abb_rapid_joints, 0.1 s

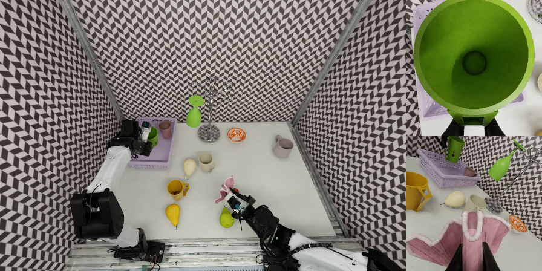R joints 59 59 14 34 19 -26, 219 -50 172, 76 62 -18, 62 -62 49, 18. L joints 9 88 75 -42 4 16, 399 359 180, 56 2 -83, -11 -99 -10, 23. Camera -69 44 879, 63 5 -77, 9 -100 1
T_ROB_R: MoveAbsJ [59.0,58.8,14.3,34.4,19.4,-26.1], vmax, fine, tool0;
T_ROB_R: g_MoveTo 17.9;
T_ROB_L: MoveAbsJ [8.9,88.5,74.7,-41.6,3.9,16.2], vmax, fine, tool0;
T_ROB_L: g_MoveTo 22.9;

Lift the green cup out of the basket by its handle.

T_ROB_R: g_MoveTo 0.0;
T_ROB_L: MoveAbsJ [6.8,81.6,69.4,-38.9,12.9,39.5], vmax, fine, tool0;
T_ROB_L: g_MoveTo 0.0;
